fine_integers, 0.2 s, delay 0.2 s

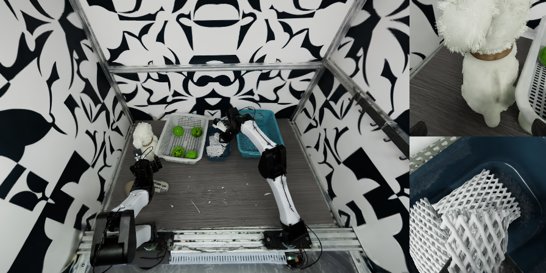R 516 -47 88, 23 38 -90, 79 -61 -6, 43. L 352 367 125, 87 29 -39, 36 -93 10, 92. Camera -127 63 907, 63 0 -78, -1 -100 0
51617,-4746,8761,-25577,-12327,-5488,4252,35161,36750,12473,-24693,-5489,-16603,9180

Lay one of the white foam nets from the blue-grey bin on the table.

50499,-5139,13525,-25440,-12313,-5930,4252,35165,36752,12484,-24690,-5489,-16607,9180
